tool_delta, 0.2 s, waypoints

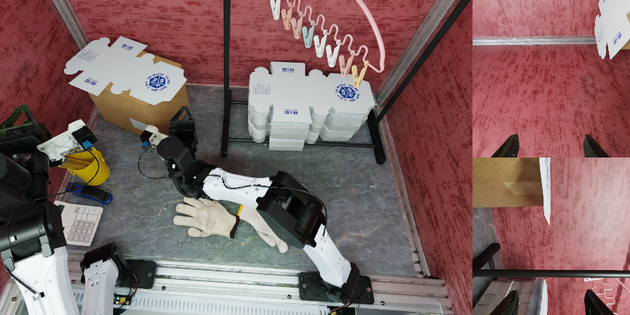R -136 623 496, -1 3 100, 1 -100 3, 53. L -405 442 343, -31 -1 95, -1 100 0, 54. Camera 853, 1 86 50, 100 -1 0

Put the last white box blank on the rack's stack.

R537484503498494498501 L500500500500500500500
